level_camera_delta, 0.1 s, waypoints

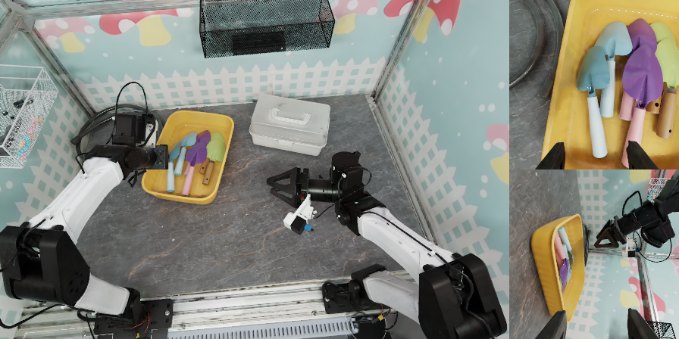R 39 645 338, -97 19 18, -18 -98 4, 49. L -299 694 467, 2 83 56, 100 -1 -3, 48. Camera 845, -2 85 52, 100 2 0

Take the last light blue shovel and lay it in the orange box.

R499500500500501499501 L503492479493501500501
